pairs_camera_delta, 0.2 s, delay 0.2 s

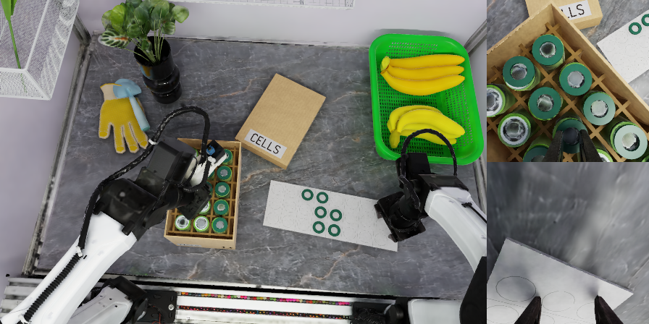R 357 157 884, -1 43 90, 36 84 -40, 50. L -87 52 759, 35 -3 94, 70 67 -24, 17. Camera 901, 0 -34 -94

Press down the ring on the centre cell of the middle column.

R: position x=-1 y=+4 z=+1 rotation rx=-0.8 ry=-0.1 rz=+0.3 grip=+1 | L: position x=-1 y=+7 z=+8 rotation rx=-1.2 ry=-0.4 rz=+0.2 grip=+1
